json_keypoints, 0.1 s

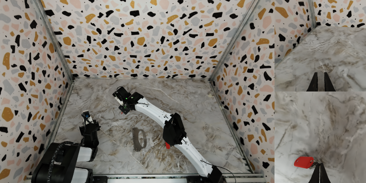R 438 127 53, 47 17 -87, 71 -66 26, 3. L 322 347 96, 89 39 -24, 38 -92 -9, 12. Camera -115 75 875, 64 -2 -77, -1 -100 2
{"right": {"points": [381.8, 106.7, 157.3, 430.3, 134.7, 50.6, 446.4, 119.9, 56.4]}, "left": {"points": [215.0, 301.0, 125.4, 327.8, 332.4, 94.6, 315.8, 362.0, 97.5]}}

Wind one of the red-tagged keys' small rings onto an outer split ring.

{"right": {"points": [372.2, 101.0, 132.6, 410.4, 109.3, 18.6, 424.5, 96.4, 24.2]}, "left": {"points": [215.1, 300.9, 125.5, 327.8, 332.7, 94.9, 316.0, 361.7, 97.7]}}
